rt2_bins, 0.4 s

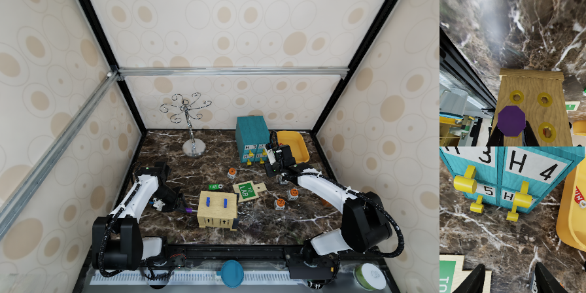R 376 -185 134, 65 9 -75, 30 -94 15, 51. L 161 217 119, -13 -51 -85, 99 -9 -10, 17. Camera -137 68 883, 65 0 -76, 0 -100 1

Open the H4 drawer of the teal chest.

0 143 130 122 145 115 111 115 128 128 128 128 128 128 255
